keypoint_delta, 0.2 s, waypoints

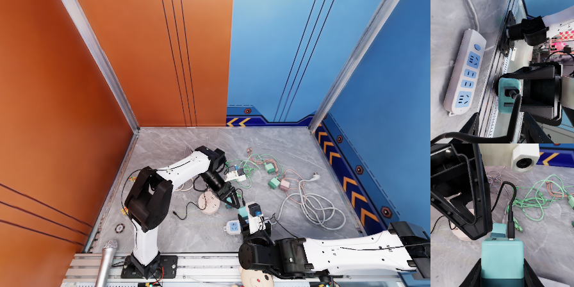R 110 655 202, -28 46 84, 95 3 30, 39. L 71 640 241, 65 49 -59, 22 -86 -47, 51. Camera 793, 0 76 65, 100 0 0

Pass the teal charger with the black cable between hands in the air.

R500500500537501512463499488 L510498493506501508511493506
